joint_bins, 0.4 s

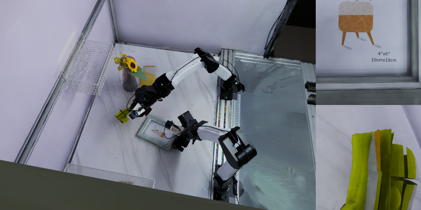R joints 39 130 109 -26 11 -35, 493 44 102, 64 26 -72, 75 -44 50, 32. L joints -45 86 40 -20 -12 -25, 241 106 17, 41 -13 -90, -30 -95 1, 94. Camera 232 718 1264, 10 -54 -84, -98 -18 0

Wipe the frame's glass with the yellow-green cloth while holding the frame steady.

127 128 127 128 127 127 78 127 136 138 124 125 122 255
